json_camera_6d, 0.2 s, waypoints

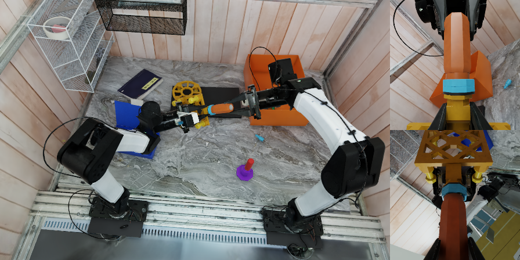R 108 -72 761, -95 20 23, 24 95 20, 29. L 33 -65 823, 96 -27 9, 25 95 21, 22. Camera 894, 1 -52 -85
{"right": {"position": [0.108, -0.072, 0.761], "rotation": [0.182, -0.244, 0.953, 0.244, 0.950, 0.197], "gripper": 0.029}, "left": {"position": [0.033, -0.065, 0.823], "rotation": [0.141, 0.176, -0.974, 0.249, 0.946, 0.207], "gripper": 0.022}}

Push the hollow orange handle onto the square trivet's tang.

{"right": {"position": [0.107, -0.072, 0.767], "rotation": [0.182, -0.248, 0.951, 0.234, 0.951, 0.203], "gripper": 0.025}, "left": {"position": [0.033, -0.064, 0.823], "rotation": [0.130, 0.182, -0.975, 0.233, 0.950, 0.209], "gripper": 0.000}}
